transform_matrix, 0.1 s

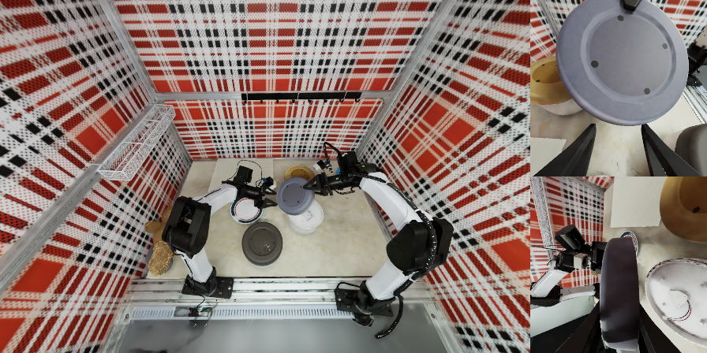R 359 -83 237, 3 85 -52, 18 -52 -84, 35. L 350 58 151, 5 -90 -43, -99 -9 7, 61. Camera -49 62 796, 64 6 -77, 8 -100 -1
right matrix: 0.984 0.176 0.025 0.359 0.070 -0.517 0.853 -0.083 0.163 -0.838 -0.521 0.237; gripper: 0.035
left matrix: 0.104 -0.993 0.053 0.350 -0.424 -0.093 -0.901 0.058 0.900 0.071 -0.431 0.151; gripper: 0.061

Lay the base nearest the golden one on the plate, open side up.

right matrix: 0.876 0.440 0.196 0.376 0.197 -0.699 0.688 -0.025 0.439 -0.564 -0.699 0.244; gripper: 0.000
left matrix: 0.373 -0.919 0.129 0.359 -0.506 -0.318 -0.802 0.118 0.778 0.234 -0.583 0.153; gripper: 0.060
